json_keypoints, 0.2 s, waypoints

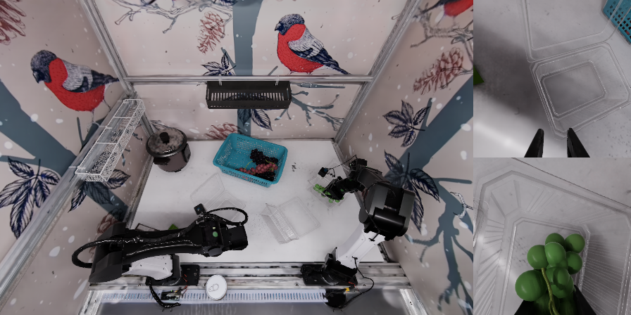R 340 -377 54, 25 35 -90, 74 -67 -5, 28. L 151 148 126, 62 16 -77, 47 -86 20, 19. Camera -126 53 880, 64 0 -77, 0 -100 0
{"right": {"points": [309.3, -419.3, 162.4, 321.9, -361.2, 55.5, 357.4, -393.4, 52.9]}, "left": {"points": [77.0, 129.2, 218.6, 160.6, 131.1, 130.3, 142.3, 164.9, 122.4]}}

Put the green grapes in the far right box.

{"right": {"points": [308.5, -414.8, 159.6, 326.8, -361.0, 51.9, 357.5, -389.3, 51.0]}, "left": {"points": [77.0, 129.5, 218.6, 160.7, 131.1, 130.4, 142.2, 165.2, 122.4]}}
